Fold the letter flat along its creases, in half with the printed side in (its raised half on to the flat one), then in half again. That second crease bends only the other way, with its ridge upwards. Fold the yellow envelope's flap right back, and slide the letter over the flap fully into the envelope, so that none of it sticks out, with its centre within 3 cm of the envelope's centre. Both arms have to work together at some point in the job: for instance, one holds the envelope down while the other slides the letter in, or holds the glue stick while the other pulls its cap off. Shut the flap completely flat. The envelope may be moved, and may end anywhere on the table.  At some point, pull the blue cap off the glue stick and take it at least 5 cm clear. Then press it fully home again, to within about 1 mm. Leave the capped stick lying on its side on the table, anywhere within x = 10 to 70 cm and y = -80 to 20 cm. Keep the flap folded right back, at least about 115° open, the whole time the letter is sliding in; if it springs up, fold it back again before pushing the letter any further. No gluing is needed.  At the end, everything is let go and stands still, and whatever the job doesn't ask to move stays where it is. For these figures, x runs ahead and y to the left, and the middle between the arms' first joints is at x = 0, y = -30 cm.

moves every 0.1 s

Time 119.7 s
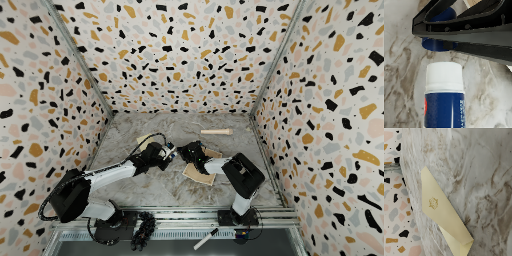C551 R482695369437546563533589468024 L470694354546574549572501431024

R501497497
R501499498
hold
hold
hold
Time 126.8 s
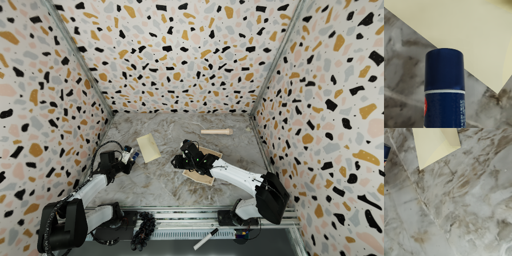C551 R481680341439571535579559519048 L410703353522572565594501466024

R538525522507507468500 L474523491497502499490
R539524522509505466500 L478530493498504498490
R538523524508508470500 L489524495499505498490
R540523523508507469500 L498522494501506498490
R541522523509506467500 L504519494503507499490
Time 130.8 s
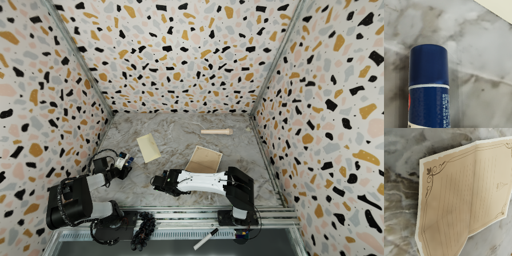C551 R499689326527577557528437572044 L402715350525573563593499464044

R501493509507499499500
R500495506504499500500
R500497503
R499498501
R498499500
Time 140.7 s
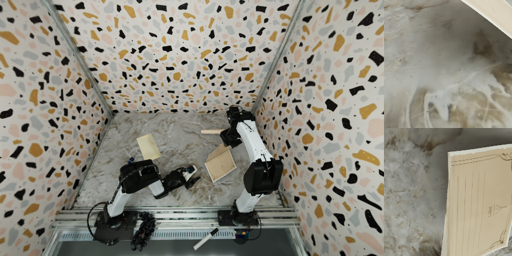C551 R551672359493599510551512415002 L511713340581532549553499415053

L510486504504502494500
L509486504504502495500
L509485504504502494500
L508485503504501495500
L505489502503501496500
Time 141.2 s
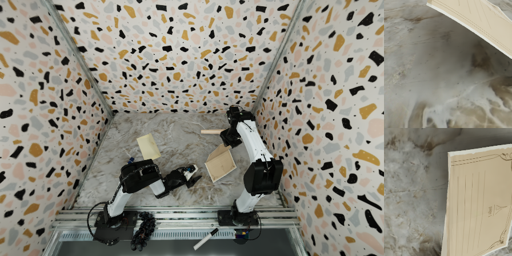C551 R552672359493599510551512415002 L513711340582528549552500414053

L502494501
L501498500
hold
hold
hold
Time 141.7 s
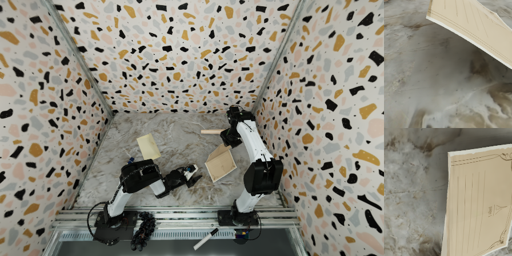C551 R552672359493599510551512415002 L514710340583526549551500414053

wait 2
L512504507
L523507513
L533508518
L533511518498500503500
R498505501498500499500 L522504512497500504500
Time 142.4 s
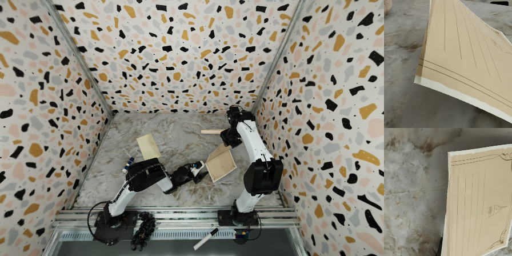C551 R552672359493599510551512415002 L525709347584522550551500414053

R497511502496500498500 L511497506497500505500
R496519504495500497500 L502498500497500505500
R495525505493500496500 L500496499497500504500
R494527505493500496500 L501487500
R493526506494500496500 L502481500
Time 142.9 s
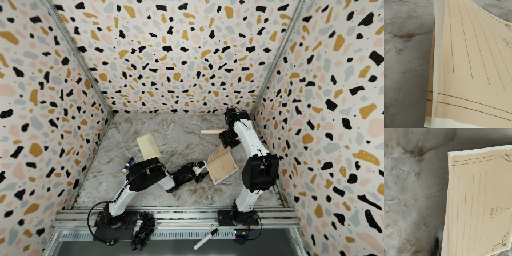C551 R552678360497600503552505415002 L526712347582529549551500414053

R493525506494501496500 L502479501501500498495
R493524506494501496500 L502481501501500498495
R494525505495501497500 L501482502501500498490
R495525504497501498500 L500481504501500498490
R496522500 L498478506501500498490
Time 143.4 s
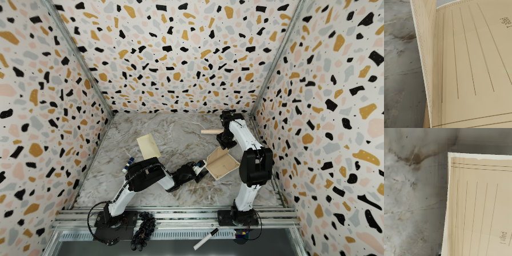C551 R551685362500600499552499414002 L526712348582529549551500414041

R496519499 L497475508501500498490
R496513499 L499475506501500498490
R495507500 L500478504501500498490
R493504504500500500529 L501482500501500498490
R490504507499500500529 L501485500501500499490
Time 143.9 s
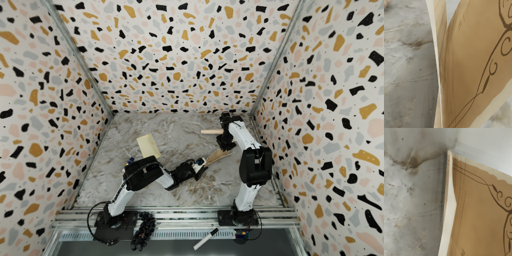C551 R551689362500600499551499414020 L525709350582528549551500414021

R491489506499500500518 L501485500501500499494
R492473506 L501485500
R494458503 L501486500
R495467497 L501491499
R496485492495501499500 L500497500500500500495
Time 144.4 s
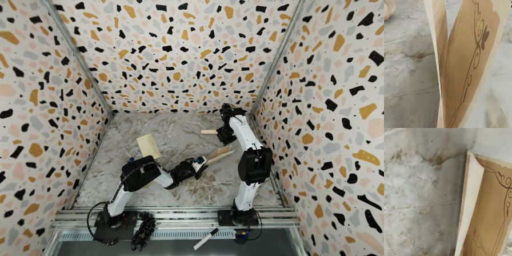C551 R550677367500600504552504414029 L525705350583526549551500414016

R496501489493501499500 L499502501499500501495
R491509506494501499518 L499502501499500501493
R486512523496500500518 L499501501500500500494
R485512526498500500510 L500499501500500499495
R488522521 L500498501500500499495
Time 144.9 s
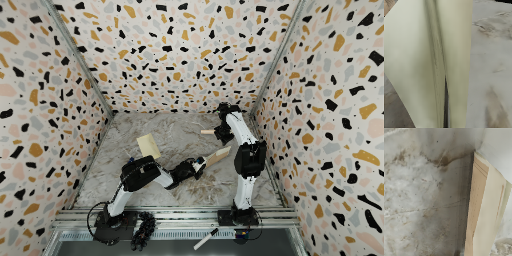C551 R548681371500600499552499414046 L525705350583528549551500414002

R491529515
R497531504 L500495501
R502535492 L500491501
R506525477 L500492501
R507506471503501501500 L500494501500500499505
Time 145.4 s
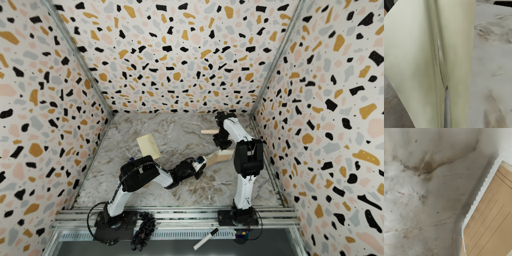C551 R549695366501600492552492415046 L525704350583527549551500414001

R499491471507501501500 L499498501
R490488473507500501500
R476494476505500501500
R464499477
R470501484
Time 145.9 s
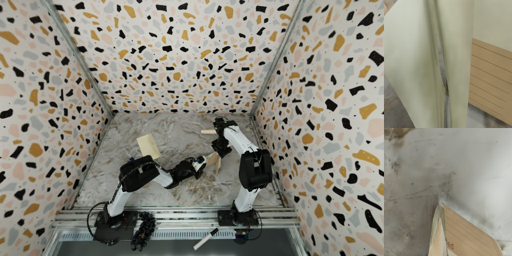C551 R543692355501600497554497416046 L525703350583527549551500414001

R472501488501503500495 L499503501
R472502490501504501495 L500505500
R479501492501504501490 L500505500500500500514
R485501493501503501490 L500505500500500500509
R494499497501503501490 L500505500
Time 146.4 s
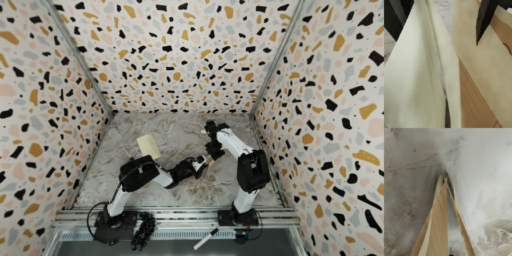C551 R536694352501600498553497415033 L525703350583527549551500414011

R496498497501503501490 L500505499
R497497498501502501490 L500505500
R497497498501502501490 L500505500
R498497498501501500494 L500506499
R498498498 L500507499
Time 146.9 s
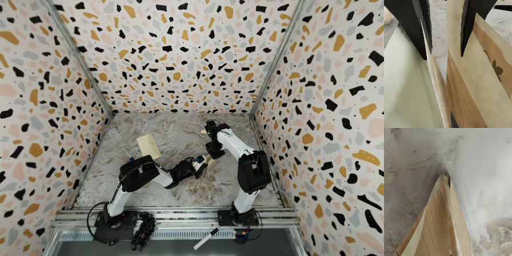C551 R536693352501600499551499414019 L525703350583526549551500414010

R498500498 L499508499
R498500498 L499508499
L499506499
L491503494
L484502490
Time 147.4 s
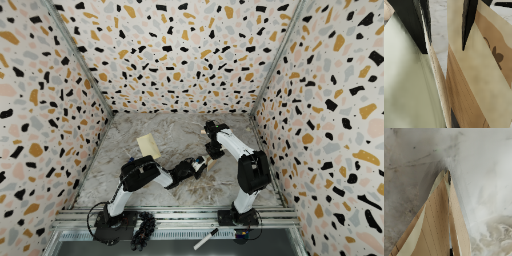C551 R535693352501600499551498414019 L524705350583527549551500414010

L479502487
L481494489
L487483492502500497500
L491476495503500495500
L493475496503500495500
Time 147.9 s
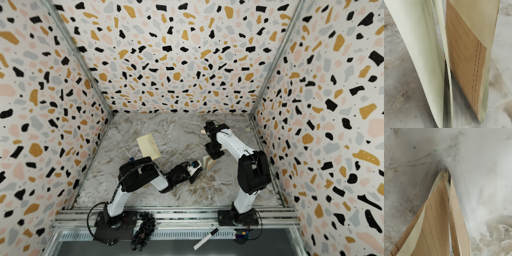C551 R535693352501600499551498414019 L517709345582531548551500414010

L492479496503500495500
L492482496502500496500
L494483497502500497500
R500500502499500500495 L497482499502500497500
R499500504499500500495 L499481500502500496500
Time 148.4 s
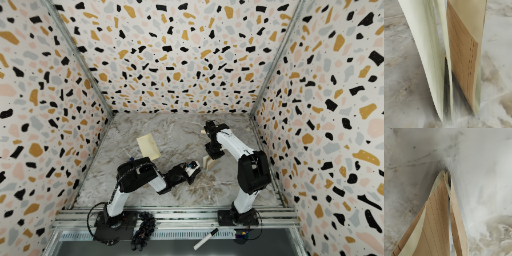C551 R535693352501600499551498414016 L515709344582530549551500414010

R499500504500500500492 L499483500502500497500
R498500504500500500493 L499484500502500497500
R498500504500500500494 L499486500502500497500
R498500505500500500495 L499492500
R499500505500500500495
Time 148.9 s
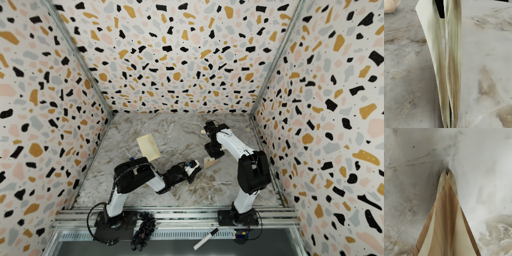C551 R535693352501600499551498414002 L515704344583526549551500414010

R499501504
R499501504
R500503502
R500503501499500500505
R500502500
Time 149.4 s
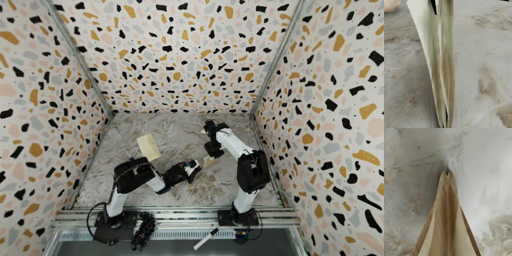C551 R534693353501600499551499414002 L515704344583527549551500414010

hold
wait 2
R504487503 L487486493
R508474505501500501500 L474470487499499500500
R508473513507502503500 L464465493496494499500
R509480516511503505500 L463468504494490497500
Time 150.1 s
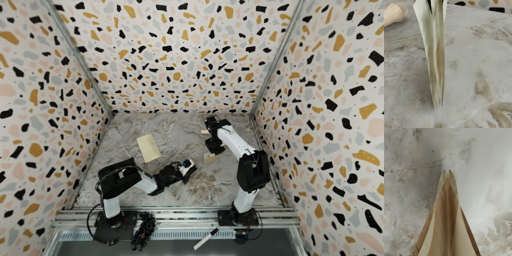C551 R535688356500600502550502414002 L507693341583523551552498415010

R507489510509503504500 L474491509493490500500
R504490513515503506500 L470514513488486502505
R503492516519504508500 L466521516485483502505
R503494514517504507500 L470517515487485501500
R503491519520505508500 L467509518487483498500
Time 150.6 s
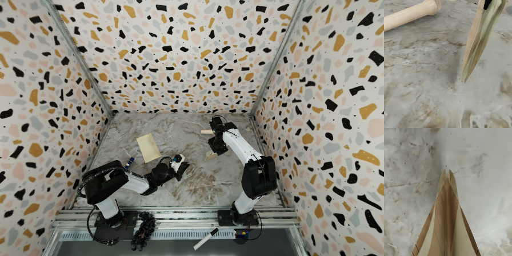C551 R538686359496599515546515413002 L496692346575527560565488425015

R502491522523506509500 L465508519487481497500
R501492518520505508500 L470510515488484499500
R502489521522506509500 L467511517487482498508
R501487526525506511500 L464512518486481498508
R501489521521505509500 L469513514488484499505
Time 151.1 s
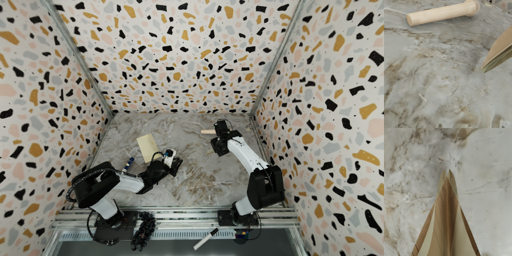C551 R540687362491594534539534415002 L484692352564530570577475441022

R501487523523505510500 L466513515487482499500
R500484528527505511500 L463514515485481499500
R501486523523505509500 L468515512487484500500
R502484526525505510500 L464514514486482499507
R501482531528505511500 L462517514485481499507
